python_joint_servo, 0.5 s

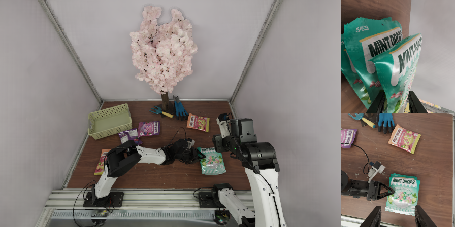R joints 6 52 84 -83 -2 -3, 191 -278 311, 62 11 -78, 16 -99 -1, 46. L joints -64 125 74 25 22 -79, 204 -240 72, 4 -91 -41, 2 -41 91, 32. Camera -125 -71 871, 65 2 -76, 1 -100 -2
right.servo_j([0.105, 0.915, 1.469, -1.442, -0.039, -0.044])
right.gripper.move(0.046)
left.servo_j([-1.111, 2.182, 1.286, 0.441, 0.382, -1.381])
left.gripper.move(0.032)

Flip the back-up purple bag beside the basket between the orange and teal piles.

left.servo_j([-1.062, 1.965, 1.132, 0.356, 0.409, -1.369])
left.gripper.move(0.038)
